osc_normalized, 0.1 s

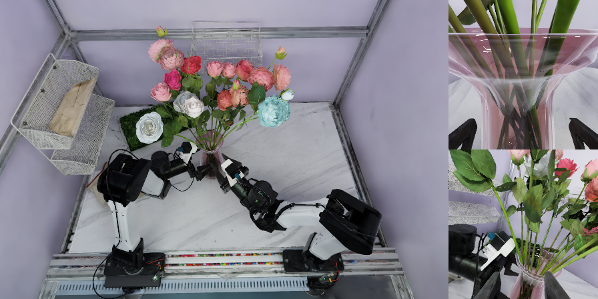R 258 10 256, 76 63 16, 60 -78 20, 41. L 361 58 132, 40 -92 -2, -92 -40 0, 94. Camera -194 -6 994, 56 0 -83, -2 -100 -1

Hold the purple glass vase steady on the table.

[0.001, -0.006, 0.004, 0.005, -0.003, 0.008, 0.15, 0.007, -0.014, -0.001, 0.001, -0.001, -0.005, -1.00]
